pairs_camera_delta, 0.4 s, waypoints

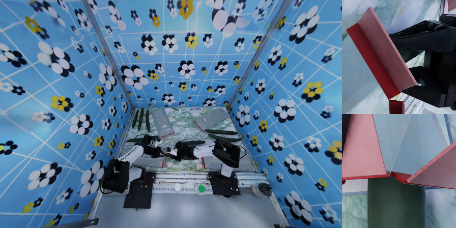R 7 353 872, -65 38 65, 18 -76 63, 39. L -55 329 818, 85 39 34, 51 -51 -69, 1. Camera 915, -4 -65 -76

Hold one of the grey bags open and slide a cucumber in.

R: position x=+0 y=+3 z=+1 rotation rx=-0.2 ry=+0.2 rz=-0.3 grip=+10 | L: position x=+1 y=-1 z=-2 rotation rx=+0.2 ry=+1.1 rz=-0.1 grip=-1
